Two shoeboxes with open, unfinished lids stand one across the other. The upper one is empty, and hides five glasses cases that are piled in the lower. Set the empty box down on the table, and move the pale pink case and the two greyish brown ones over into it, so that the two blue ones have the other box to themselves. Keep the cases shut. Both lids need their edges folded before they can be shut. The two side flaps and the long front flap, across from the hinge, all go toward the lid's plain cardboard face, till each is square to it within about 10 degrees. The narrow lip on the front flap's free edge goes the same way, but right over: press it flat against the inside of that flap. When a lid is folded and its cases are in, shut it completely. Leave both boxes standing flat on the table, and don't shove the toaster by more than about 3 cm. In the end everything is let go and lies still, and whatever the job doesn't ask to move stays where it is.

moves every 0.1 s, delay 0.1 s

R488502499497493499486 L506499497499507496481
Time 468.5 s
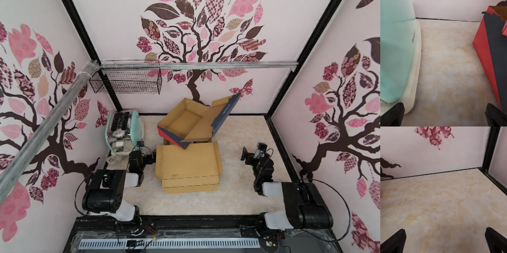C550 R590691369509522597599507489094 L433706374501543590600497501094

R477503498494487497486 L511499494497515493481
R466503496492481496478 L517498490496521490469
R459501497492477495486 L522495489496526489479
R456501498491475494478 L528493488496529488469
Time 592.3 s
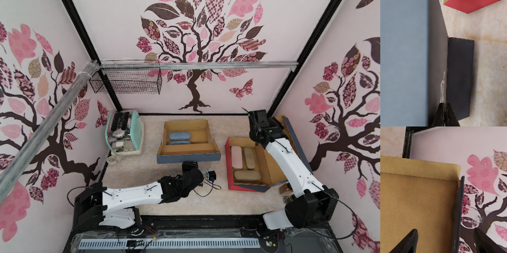C550 R603643370576540552542410510066 L506671342528541587504590456000

R499476502513502505500 L497466525494502503500
R501478505518506506500 L497467528494503502500
R502481510523509507500 L499470531494503502500
R502485512526512508500 L500475533494503502500
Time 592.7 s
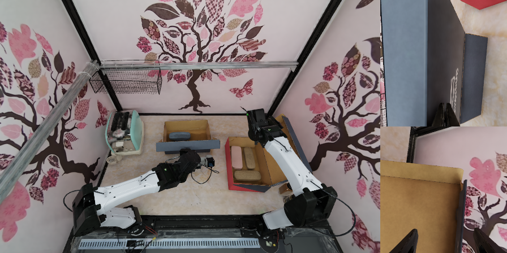C550 R602645370575542551544411509066 L503661350527545585505588452000

R503486514528514508496 L502481535494504502500
R504487513530516508500 L502484537494504502500
R504487512530516507500 L501486538494504502500
R504487512531516507500 L502490541494504502500
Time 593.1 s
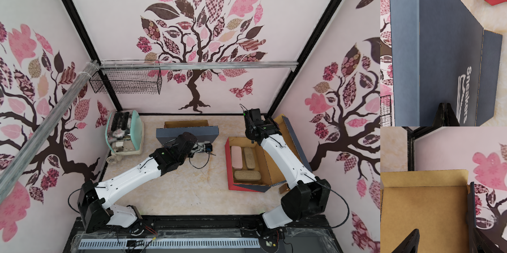C550 R602649374577541549549413495063 L501654363527550582505585447000

R504487512531516507500 L501494542494504501500
R504487512531516507500 L501496542494504501500
R503488512531517507495 L501501542494503501500
R503487512532517506495 L502505543494503501500
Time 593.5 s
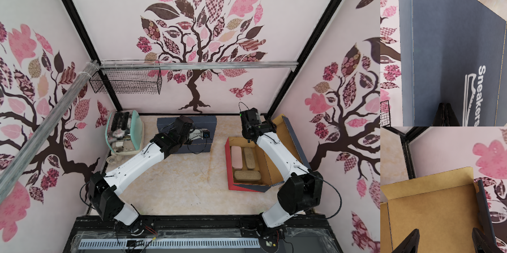C550 R603654376580539545553418478062 L499651377527554579505582442000

R503485513532517506500 L502508543494503500500
R503482513532516506500 L501513543494503500500
R504480513533516506500 L500517542494503500500
R504481512532516506500 L500519541494503501500
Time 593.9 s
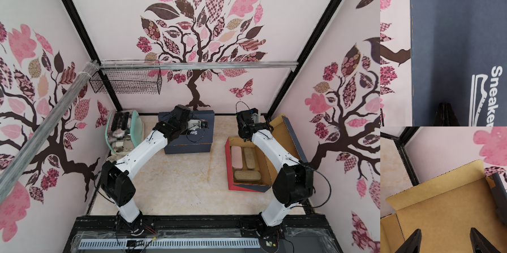C550 R603659380583538540553425460058 L498653390527559576505578438000

R504483512531517506500 L500524539493503501500
R504484512531517506500 L500528538493503500500
R505485511530517505500 L500531535493503500500
R506486510530517505494 L500536533493503500500
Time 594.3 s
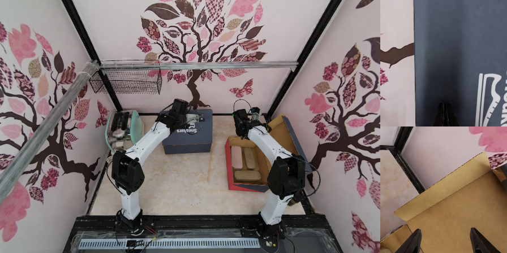C550 R603663383586538535552436443058 L496660403527563573505575434000

R506486510530517504494 L500540530493503500500
R506486510529516504500 L500541528493503500500
R507488511530517504500 L501544526494503500500
R508490512531518505500 L502546524494503499500
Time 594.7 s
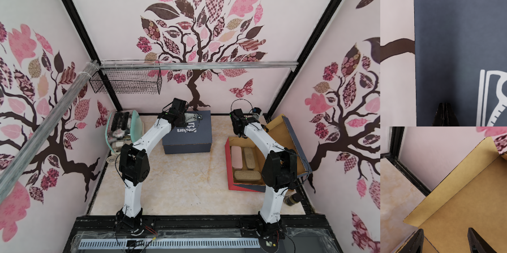C550 R602667386587538530547449428053 L494671412527568568505570429000

R508487511528516503500 L503538518495502499500
R507490511529517504495 L503536515496502499500
R508492511530519504495 L503535512496502499500
R509495514532521505495 L503535511497502499500
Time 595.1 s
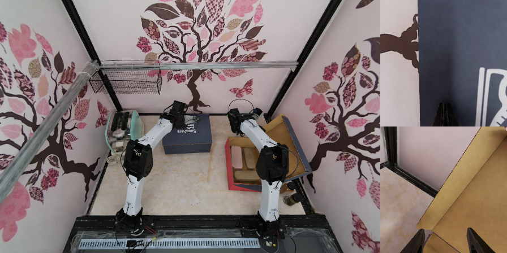C550 R602671390588539525540466415050 L493681416528571565505567426000

R510500513532521506500 L503539509496502499500
R510502511531521506500 L502543506495502500500
R510503511532521507500 L502546504494502500500
R508496507526516505500 L502539502495502500500
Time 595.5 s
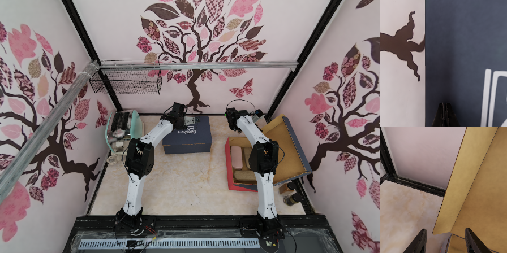C550 R602677395590541518525488404046 L493687419528571564506566425000

R508491502518511502500 L502531501496502500500
R507485498513507500500 L502523501497502500500
R507482501511505499500 L502520500497502501500
R507483502510504499500 L502508500496502501514
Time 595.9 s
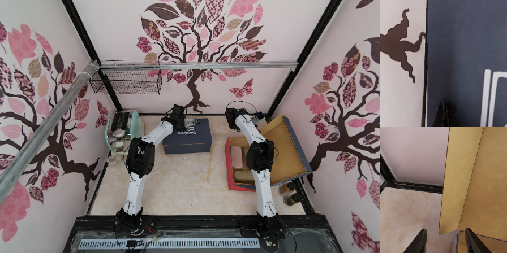C550 R602679395589542514516499401046 L492691419529571564506565425000

R506484503509503499500 L502496499496502501505
R506488502507502499500 L500483494496502500512
R505491502505501498500 L498472489497502500507
R503492502503500498500 L496468486498501500524
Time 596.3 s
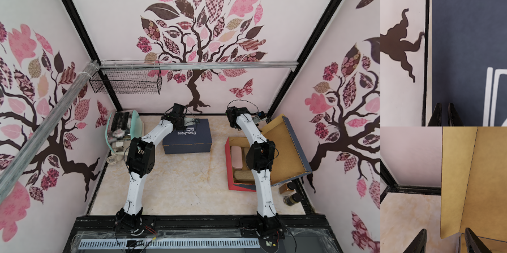C550 R604677395589543514513505401046 L492690419528573562505564423010

R501493502503500498500 L495461485500501499517
R501493501 L496453486502501498510
R500494501 L498457491503501498500
R500495501 L499461493503501498517
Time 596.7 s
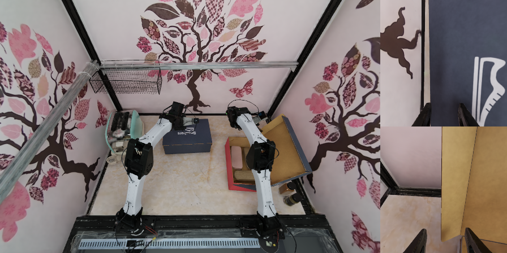C550 R604676396590541514513506401046 L490685415527576559504561421030

R500496500 L499468493502501498517
R500496500 L498471492502501499509
R499497500 L499470493502501498500
R500497499 L499467494503501498500
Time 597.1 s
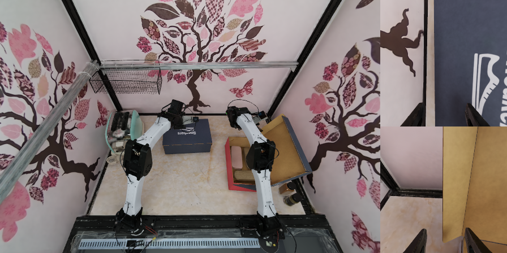C550 R604676396590540515513507401046 L490682413527576559504560420046

R500497499 L500466495504501498500
R499497499 L499467494504501498500
R499497499 L499468494504501498500
R500497499 L500471496504502498500
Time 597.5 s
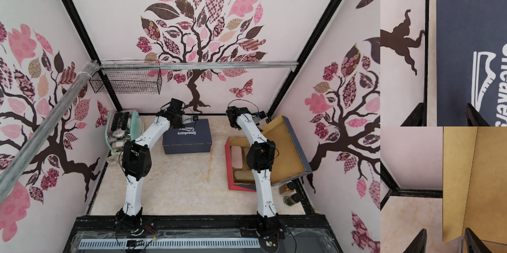C550 R604676396590540515513507401046 L489679412527576559504560420046

R500497499 L501474497503502498500
R500497499 L501476498503501498500
L502477498503501498500
L502479498503501498500
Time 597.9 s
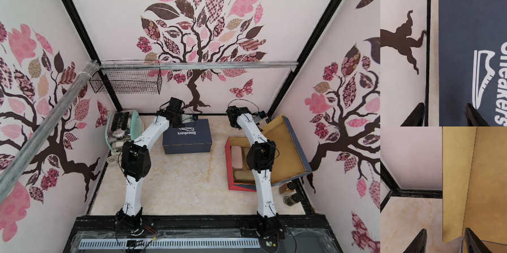C550 R604675396590540515513508401046 L489677412527576559504561421046

L502480498503501498500
L502481499503501498500
L502485498503501498500
L501491499
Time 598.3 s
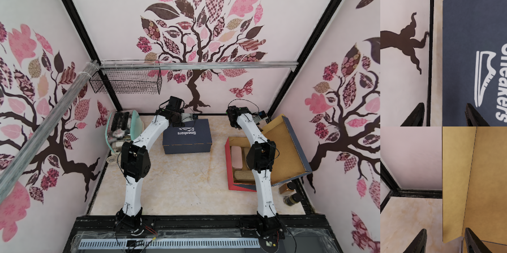C550 R604675396590540515513508401046 L489674412528574560504562422046

L501498499
L501504500
L500506501
L500506501
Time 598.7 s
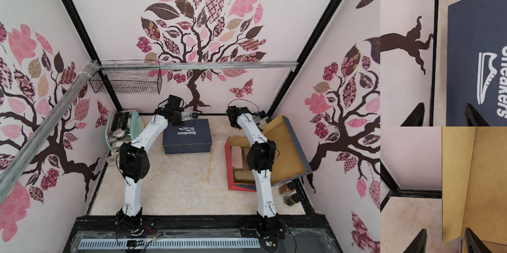C550 R604675396590540515513507401046 L489671411530573562504563423046

L501506501
L500506501
L500505501
L500506500
L500506500
L500505500
L500503500
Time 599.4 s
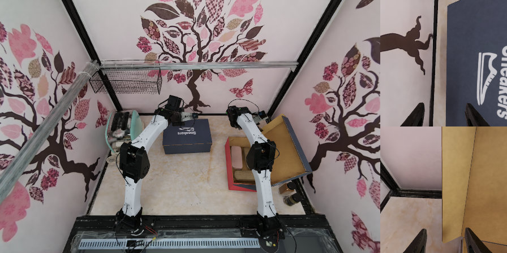C550 R604675396590540515513507401046 L489671411530573562504563423046

L500502501
L500502501
L500502501
hold
L500502500
L500502501
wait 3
R509504501499501500500
R519506502499502500500
R526509502498503500500
R530511502497504500500
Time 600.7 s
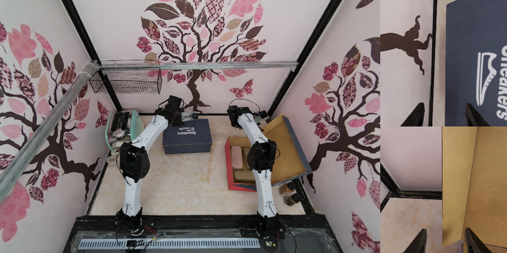C550 R607675396590540514512507401046 L489672411529573561504563422046

R521509496497505500489
R510508490497505500489 L500498500
R499508488497502500492
R493508486498498500500
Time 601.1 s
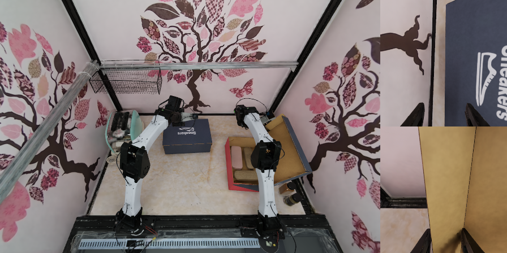C550 R615675394591540508506506400035 L489672411529574561504563422046

R490507485499497500500
R487501484501497500500
R488499487
R490503486
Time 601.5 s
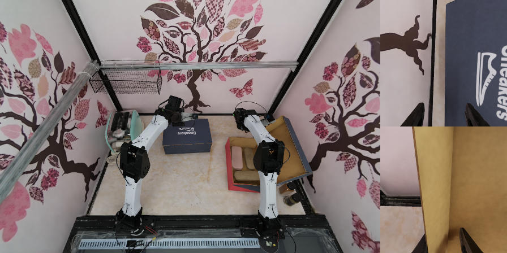C550 R613675388591540509508505400034 L489672411529574561504563422046

R493505491
R495506495
R495505504
R494505509
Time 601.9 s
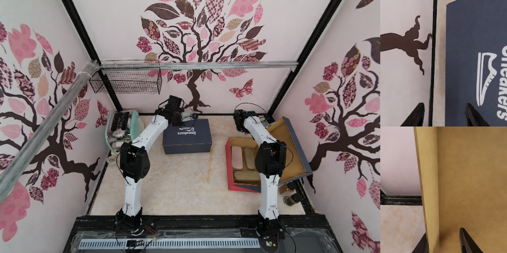C550 R612675386591540510508506400033 L489672411529573561504563422046

R493504513499499501507
R492509515498499500507
R482515510495496500510
R472516504494494499507
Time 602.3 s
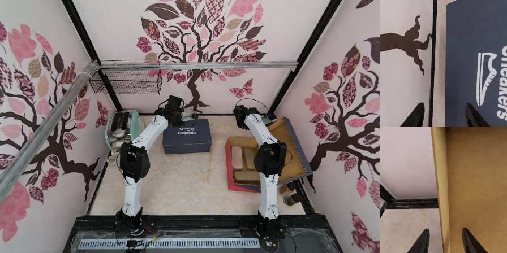C550 R611670389591540512508512401041 L489672411529573561504563422046

R464510500496491499510
R461505497498491499506
R478489492497487501494
R495470490498484503492
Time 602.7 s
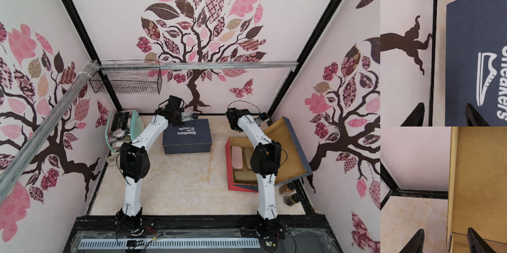C550 R600671389589540520519507402048 L489672411529573561504563422046

R507454488498479505485
R511446493499476507490
R511451498496474507484
R509460502493472506489
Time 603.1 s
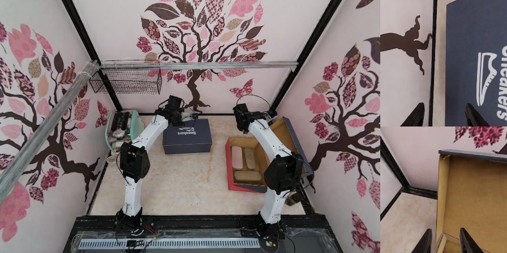C550 R603654381583544534533509406032 L489672411529573561504563422046

R507470502490470505486
R507475500489468505491
R508478496490468506490
R509479494491468506494
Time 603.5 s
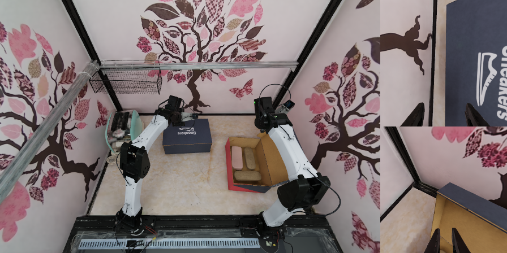C550 R610639376568553551556506418013 L489672411529573561504563422046

R510485492492467506495
R510488491493466507500
R511493487493465507500
R511496485494465507500
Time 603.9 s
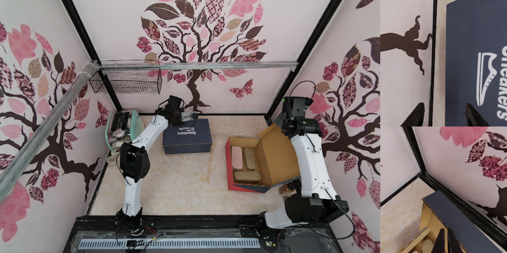C550 R619633368551562560573505432005 L489672411529573561504563422046

R511502484495464507496
R510505484496464507500
R502506492498469506500
R502506492499470506500
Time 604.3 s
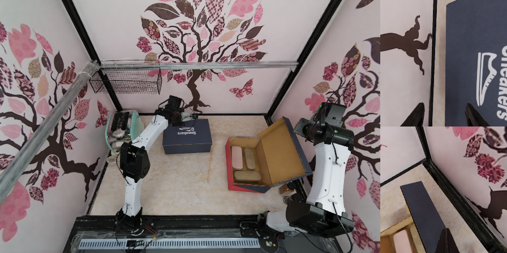C550 R628633358535569564584507447000 L489672411529573561504563422046

R504506490500469506500
R507505491501473505500
R512509490500473505500
R512515490499470507500
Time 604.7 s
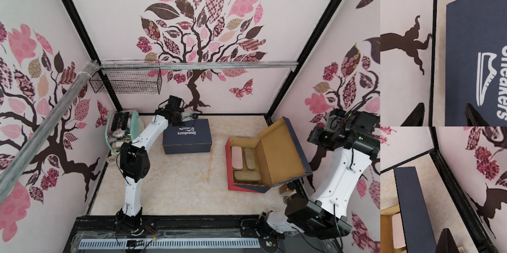C550 R633634350519572567592510463000 L489672411529573561504563422046

R511514493499473507500
R507522496500475507500
R498527502500477506500
R495523506502481505500
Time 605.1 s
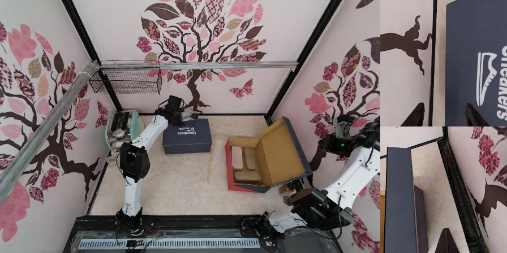C550 R638638344501575566598513483000 L489672411529573561504563422046

R496524511502487505500
R497525515503491505500
R497524517503494505500
R499518517504495503500
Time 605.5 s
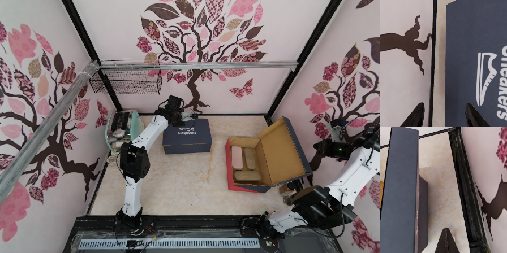C550 R637644343494577563598517489000 L489672411529573561504563422046

R498510518506495501500
R497506517506496500500
R496506516506496500500
R496506516506497501500
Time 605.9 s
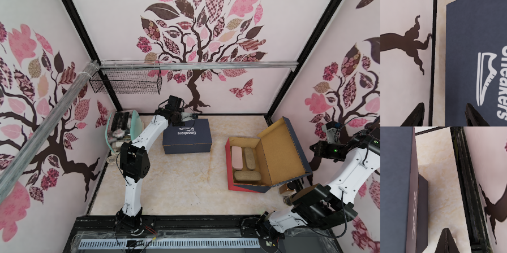C550 R637649345492577563598517490000 L489672411529573561504563422046

R496508516505497501500
R498506514505498502500
R499504513504498502500
R500502511504498501500
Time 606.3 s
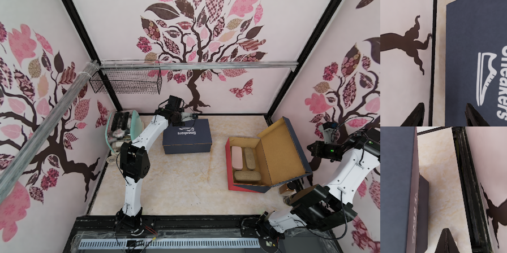C550 R636650346492577563598517491000 L489672411529573561504563422046

R499502511504498501500
R499501511504498501500
R499502510504498501500
R498502509503498502500
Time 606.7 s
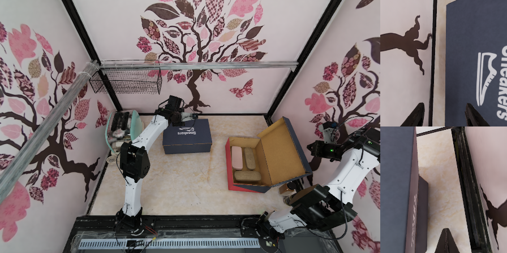C550 R636650347492576564598517492000 L489672411529573561504563422046

R498501507503498502500
R498500505502498502500
R499501503
R500502501
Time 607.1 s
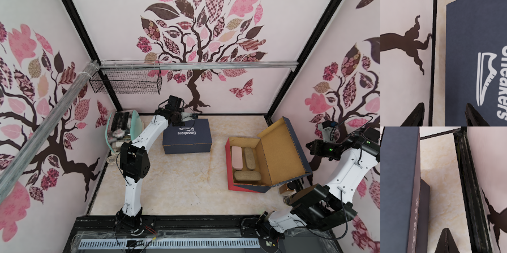C550 R636650348491574566598518493000 L489672411529573561504563422046

R501503501
R501503500
R501503500
R501503500
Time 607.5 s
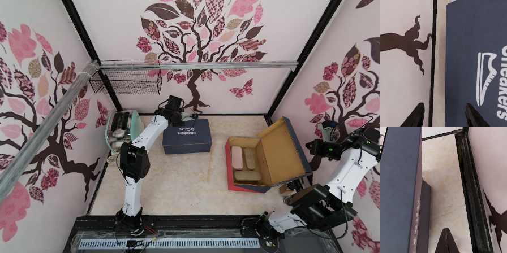C550 R635650349490574567598519494000 L489672411529573561504563422046

hold
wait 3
R499506504
R497512510
R495517515
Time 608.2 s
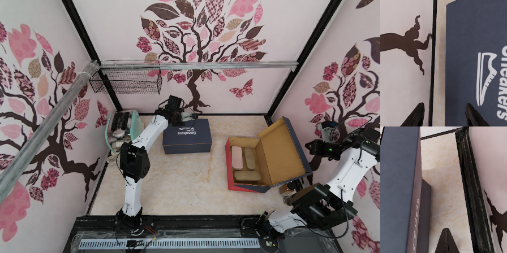C550 R635651349489574566598520494000 L489672411529573561504563422046

R495518517500502499500
R487504514501503497500
R478492510501504496500
R467483506500503495500
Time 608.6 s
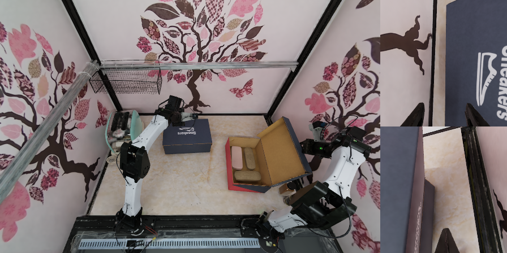C550 R631656354486575565598522496000 L489672411529573561504563422046

R461483503499503496500
R472488500499504497500
R472491498498505497500
R470493499498506497500
